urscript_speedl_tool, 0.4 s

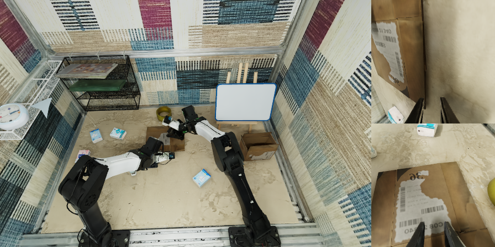R -117 865 612, -81 58 11, 13 0 99, 28. L -193 876 481, -4 82 57, 4 57 -82, 18. Camera 901, -2 79 62, 100 3 0

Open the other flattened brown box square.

speedl(in_tool([-0.015, 0.002, 0.012, 0.02, -0.01, -0.03]), a=5) # right
rq_move(178) # right
speedl(in_tool([0.005, -0.011, 0.011, -0.01, 0.01, 0.00]), a=5) # left
rq_move(202) # left
